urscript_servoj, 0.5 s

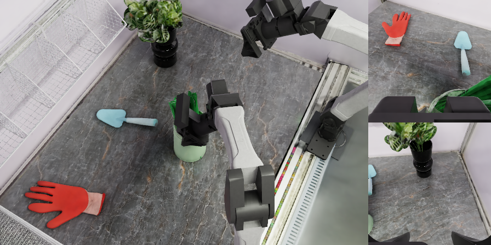R joints 1 72 73 -43 0 1, 335 -298 229, 74 1 -67, 1 -100 -1, 73. L joints -49 117 102 -65 -46 -74, 346 50 126, 62 38 -69, 50 -86 -2, 9. Camera 73 480 1094, 28 -43 -86, -83 -56 1
servoj([0.0164, 1.2632, 1.2724, -0.7487, 0.0051, 0.0125]) # right
rq_move(4) # right
servoj([-0.8484, 2.0382, 1.7845, -1.1378, -0.7995, -1.2916]) # left
rq_move(223) # left

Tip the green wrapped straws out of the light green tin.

servoj([-0.8478, 2.0478, 1.8813, -1.2298, -0.7907, -1.2930]) # left
rq_move(255) # left
